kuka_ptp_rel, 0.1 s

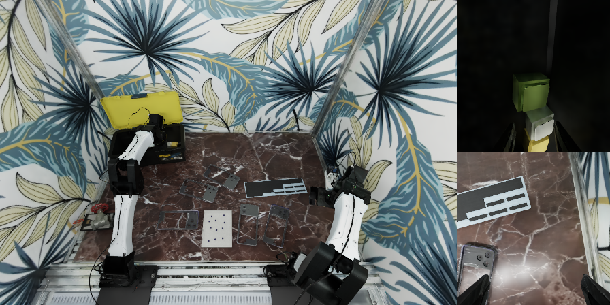R joints -36 68 57 -56 -10 -23, 235 -433 154, 41 -8 -91, -18 -98 1, 93. L joints -3 149 138 -52 -6 -102, 607 289 43, 44 8 -90, 88 15 44, 42. Camera -110 -61 878, 62 -1 -78, -1 -100 0

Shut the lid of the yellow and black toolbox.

L: PTP_REL {A1 0.00, A2 -0.31, A3 0.25, A4 -0.16, A5 -0.02, A6 0.01}
L: GRIP(41.5)
